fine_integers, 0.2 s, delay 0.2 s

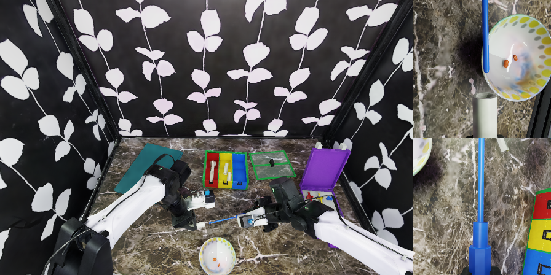R 253 -73 127, 27 64 -72, 84 20 50, 14. L 209 117 140, -22 -41 -88, -91 -25 34, 15. Camera -60 57 836, 70 2 -72, 2 -100 -1
25350,-7301,12667,-15505,-23270,-11030,1388,20890,11718,13992,21594,-15487,828,1536

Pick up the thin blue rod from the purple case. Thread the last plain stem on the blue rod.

25337,-7308,12646,-15509,-23270,-11016,0,21174,10621,13836,21657,-15524,758,0
